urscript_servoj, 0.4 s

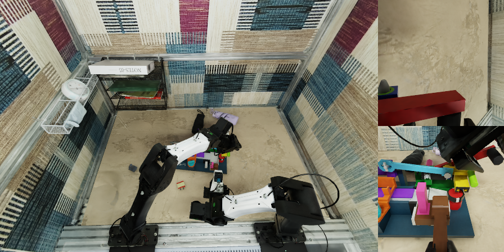R joints 81 102 50 -34 76 85, 205 -51 109, 96 -13 -25, -13 -99 1, 12. L joints -48 125 103 -24 21 -54, 348 -163 125, 16 -71 -69, -9 -71 70, 42. Camera -109 69 863, 63 0 -78, -2 -100 -1
servoj([1.4175, 1.7726, 0.8734, -0.5992, 1.3278, 1.4873]) # right
rq_move(222) # right
servoj([-0.8412, 2.1815, 1.7904, -0.4257, 0.3612, -0.9436]) # left
rq_move(134) # left

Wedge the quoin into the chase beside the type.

servoj([1.4173, 1.7707, 0.8738, -0.6000, 1.3213, 1.4867]) # right
rq_move(255) # right
servoj([-0.8456, 2.2001, 1.8277, -0.4318, 0.3591, -0.9458]) # left
rq_move(149) # left
